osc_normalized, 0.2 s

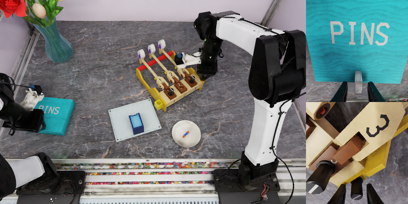R 381 -209 72, 1 -3 -100, 99 -14 1, 31. L 174 379 56, 13 -2 -99, -11 -99 1, 30. Camera -120 2 709, 51 -2 -86, -1 -100 1

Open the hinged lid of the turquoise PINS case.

[0.000, 0.003, 0.000, 0.010, 0.013, 0.000, 0.29, 0.001, -0.002, 0.000, 0.000, 0.000, 0.000, 0.71]
